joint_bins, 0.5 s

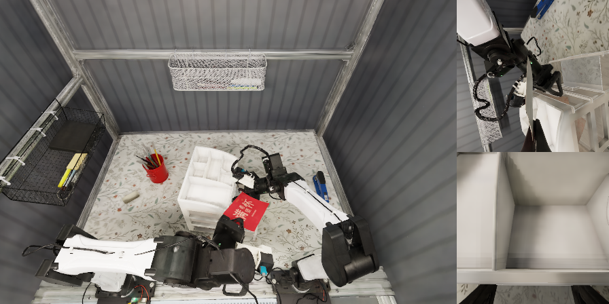R joints 17 81 54 -28 -47 -47, 278 -87 166, 14 82 -55, 98 -18 -1, 74. L joints -96 92 97 -56 -52 46, 98 -87 324, 75 -45 -48, -40 26 -88, 2. Camera -118 -56 886, 63 -1 -77, -2 -100 -1

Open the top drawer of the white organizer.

85 123 131 65 103 53 145 128 128 128 128 128 128 0
